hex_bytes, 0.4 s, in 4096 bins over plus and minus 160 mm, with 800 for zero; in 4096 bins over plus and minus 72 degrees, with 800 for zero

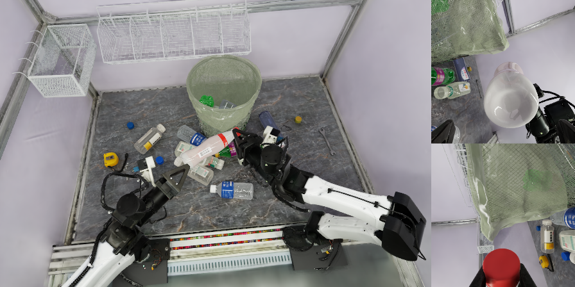R 51 673 405, -55 13 82, 4 99 -13, 29. L -109 683 286, 68 -5 73, 22 -94 -27, 92. Camera 940, -2 87 49, 100 2 0

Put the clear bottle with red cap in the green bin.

8058108037F87FF7FCFFF7F17F1A2F8047F57FB020
